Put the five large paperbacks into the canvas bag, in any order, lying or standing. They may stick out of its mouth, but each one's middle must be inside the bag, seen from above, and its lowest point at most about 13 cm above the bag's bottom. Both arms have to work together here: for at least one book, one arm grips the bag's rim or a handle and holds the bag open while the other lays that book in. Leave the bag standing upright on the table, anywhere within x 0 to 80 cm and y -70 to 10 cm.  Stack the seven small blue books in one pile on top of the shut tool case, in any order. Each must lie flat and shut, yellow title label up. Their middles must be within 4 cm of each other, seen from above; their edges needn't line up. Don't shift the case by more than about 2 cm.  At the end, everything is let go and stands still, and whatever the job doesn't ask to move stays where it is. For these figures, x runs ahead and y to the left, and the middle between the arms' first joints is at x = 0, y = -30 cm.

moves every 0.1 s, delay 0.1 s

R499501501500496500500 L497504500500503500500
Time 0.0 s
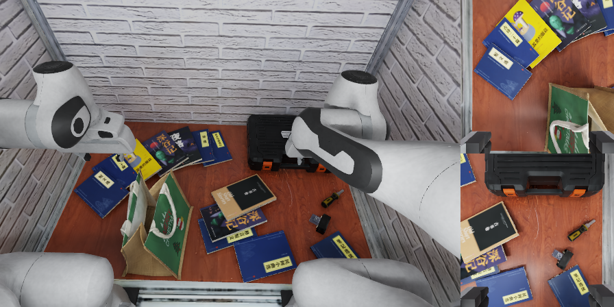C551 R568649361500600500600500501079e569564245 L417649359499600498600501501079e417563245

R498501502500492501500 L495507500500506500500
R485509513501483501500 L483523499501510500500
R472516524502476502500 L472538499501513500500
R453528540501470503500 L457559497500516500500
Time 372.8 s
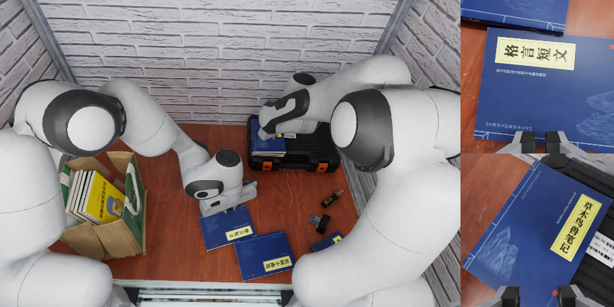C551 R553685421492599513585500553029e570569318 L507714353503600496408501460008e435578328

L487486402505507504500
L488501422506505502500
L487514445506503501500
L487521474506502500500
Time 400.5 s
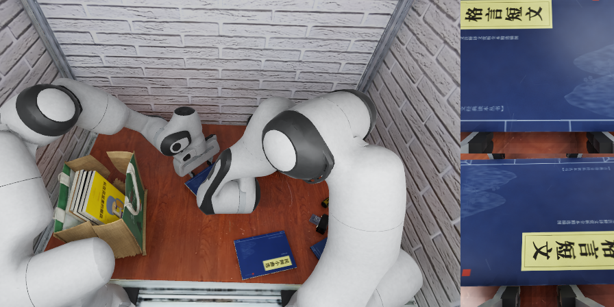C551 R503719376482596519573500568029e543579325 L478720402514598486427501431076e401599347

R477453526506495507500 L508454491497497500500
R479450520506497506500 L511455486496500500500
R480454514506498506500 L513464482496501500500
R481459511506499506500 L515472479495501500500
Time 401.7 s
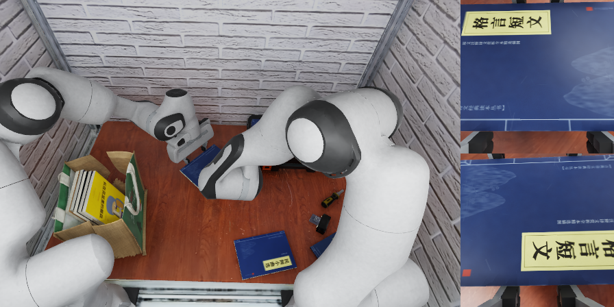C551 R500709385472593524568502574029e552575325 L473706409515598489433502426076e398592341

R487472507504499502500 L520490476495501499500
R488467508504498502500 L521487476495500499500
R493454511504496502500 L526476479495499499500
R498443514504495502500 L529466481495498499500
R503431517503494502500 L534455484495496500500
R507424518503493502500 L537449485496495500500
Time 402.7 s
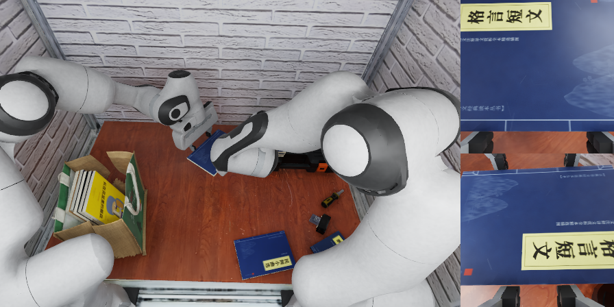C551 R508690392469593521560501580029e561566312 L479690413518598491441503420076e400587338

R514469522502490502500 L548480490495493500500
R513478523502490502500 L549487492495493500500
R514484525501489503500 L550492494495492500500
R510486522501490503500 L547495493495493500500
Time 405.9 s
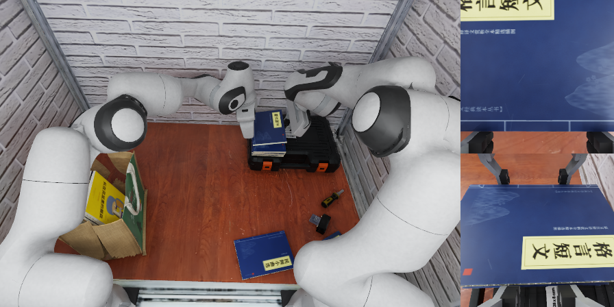C551 R562684433462593502502499600029e585578329 L527690433521598499499499400076e436608350

R480495498 L526479495502502497500
R480496497 L526479495502502497500
R480496497 L526479495502502497500
R480496497 L526479495502502497500
R480496497 L526479495502502497500
R480500497 L526481495502502497500
R481505497 L527484495502502497500
R482514497 L527490495502502497500
R482522497 L528496495502502497500
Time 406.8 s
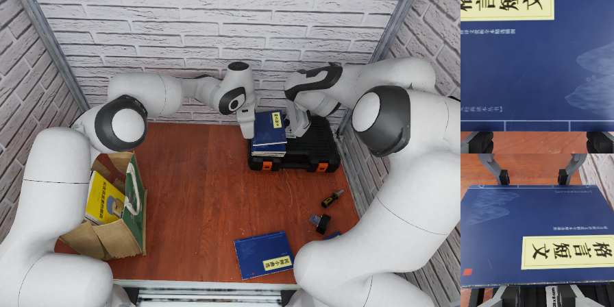C551 R562685433462592501502499600029e586579329 L527691433521598499500499400076e436608350

R482524498 L529498496502502497500
R482524498 L529498496503502497500
R481517498 L529495497503502497500
R480510498 L528491497503502497500
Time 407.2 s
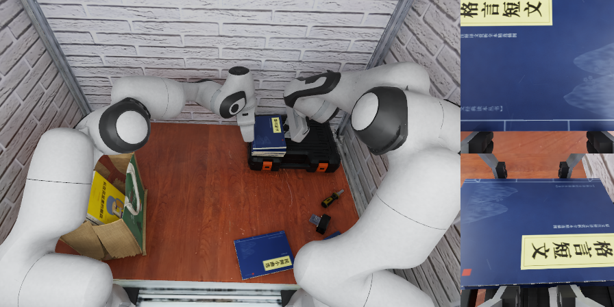C551 R563692433461592501502500600029e587582332 L527695432520598498500498400076e437610351

R479502499 L527486498504503497500
R479497499 L527484498504503497500
R486496499 L519485499504502497500
R491496499 L513486500503502498500
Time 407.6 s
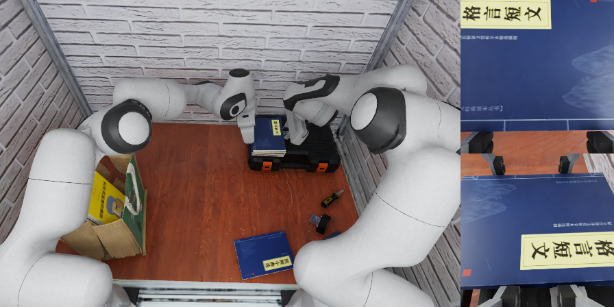C551 R563695433461592501502500600029e588583333 L527697432520598497500497400076e438611351

R496497499 L508487501503502498500
R496497498 L507487501503502498500
R499498498 L503488502503502499500
R501498497499499499500 L500488502503502499500
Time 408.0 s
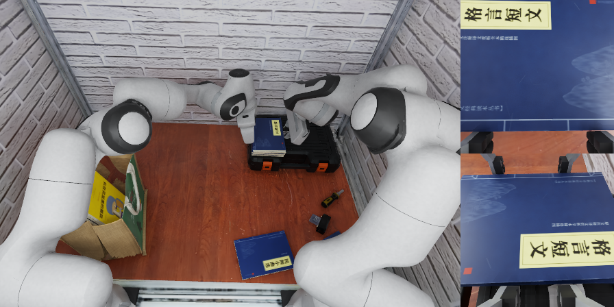C551 R564695434461592501502499600029e588583333 L527697432521598498500498400076e438612351

R502498497 L498488502503502499500
R502498497 L497488502503502499500
R502498497 L497488501503503499500
R502498497499499499500 L497487500503503500500
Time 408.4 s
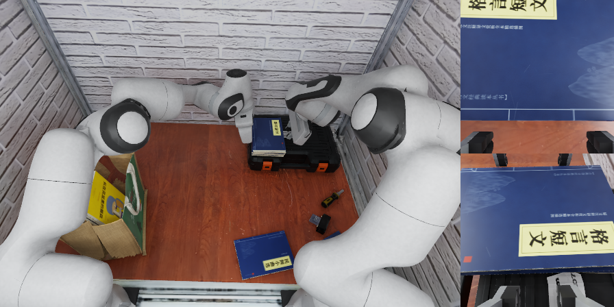C551 R567696434462592502503499600029e588584334 L525698433520598498501497400076e437612352

R501497497 L499486500503504500500
R498497497 L502485499503504500500
R496496497 L504484499504504500500
R494496496 L505484498504504499500
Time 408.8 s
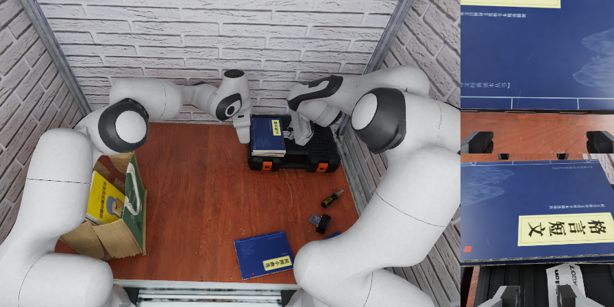C551 R568696434462593502503499600029e589584334 L523699434520598497502497400076e436612352

R494496496 L505484498504504499500
R494496496 L505483498504504500500
R494496496 L503484498503503500500
R494496496 L502486497
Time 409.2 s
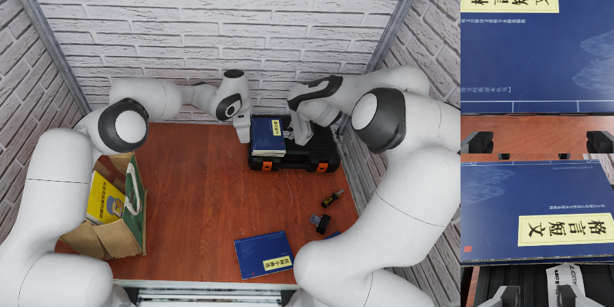C551 R568696434462593502503499600029e589584334 L524698434521598499500499400076e435611352

R496496497 L501490497
R499496497 L500496497
R501496498 L500500499
R502496498 L501503500
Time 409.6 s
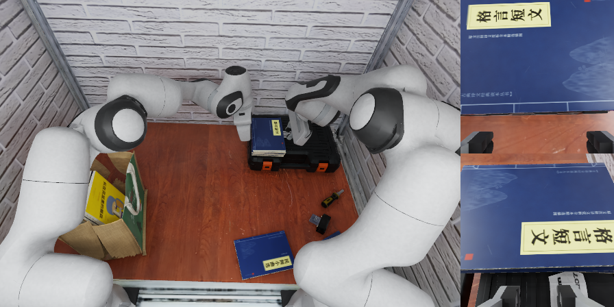C551 R567696433462593500501500600029e588584334 L524694433520598501498501400076e436608350

R501497498 L501503500
R500498499 L502502501
L502501501
R499501498 L502501501
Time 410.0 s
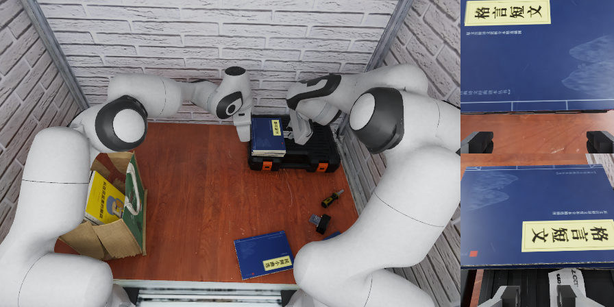C551 R567695433463593500501500600029e587583333 L524694433520598500498500400076e436608350

R499501498 L502501501
R499501498 L502501501
L502501501
L502501501
L501501501
L501501502
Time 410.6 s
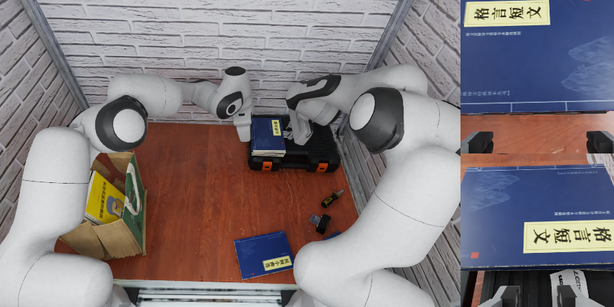C551 R567695433463593500502501600029e587583333 L524694433521598500498500400076e436608350

L501501502
L501501502
L501501502
L501501502
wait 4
L501499499
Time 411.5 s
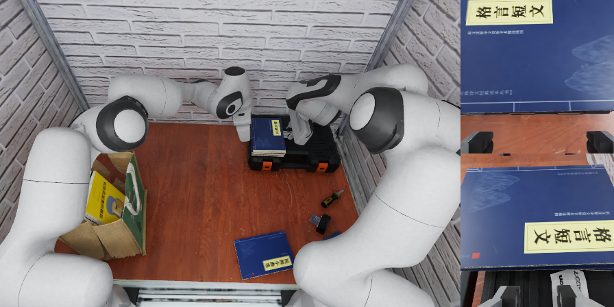C551 R567695433463593500502500600029e587583333 L524695434521598500499500400076e436608350

L501499499
hold
hold
hold
